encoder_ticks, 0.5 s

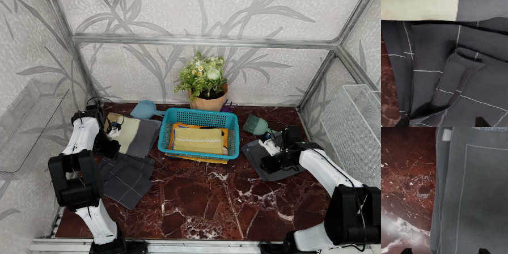R joints 1 86 57 -42 -10 -25, 323 -272 91, 32 17 -93, 47 -88 0, 57. L joints 15 104 85 -69 0 30, 333 393 112, 4 1 -100, -26 -97 -2, 56. Camera -126 67 891, 62 -1 -78, 1 -100 2
2059,3024,2700,1566,1940,1758,57,2217,3232,3018,1260,2051,2388,56

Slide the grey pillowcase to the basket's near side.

2061,2999,2700,1572,1914,1747,58,2225,3235,3025,1227,2050,2428,57
